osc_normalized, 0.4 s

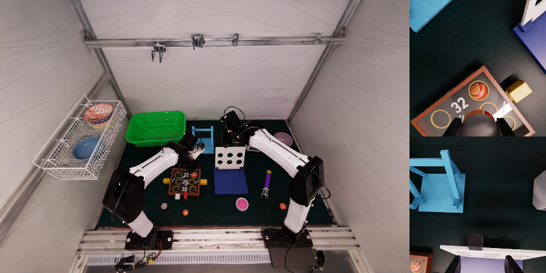R 404 -70 222, 56 7 -82, 3 -100 -6, 43. L 314 119 119, 26 -21 -94, -65 -76 -1, 31. Camera -129 57 874, 65 0 -76, -1 -100 -1

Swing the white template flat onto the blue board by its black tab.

[0.014, 0.041, -0.067, -0.002, 0.016, 0.000, 0.20, 0.000, 0.003, 0.003, 0.000, 0.000, 0.000, 0.42]
